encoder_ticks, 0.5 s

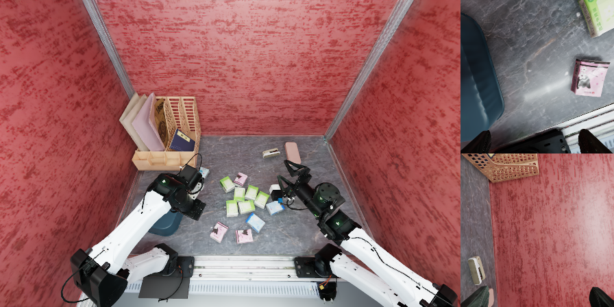R joints 33 42 30 10 3 -81, 274 -142 299, 87 49 -5, 11 -10 99, 82. L joints -29 64 62 -77 0 -6, 170 211 173, 15 -8 -99, -40 -92 1, 72. Camera -120 59 879, 63 0 -77, 1 -100 0
2422,2530,2391,2161,2079,1128,82,1722,2777,2750,1168,2047,1984,72

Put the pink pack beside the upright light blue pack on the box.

2242,2464,2420,2028,1996,1163,82,1583,2791,2692,1246,2014,1859,73
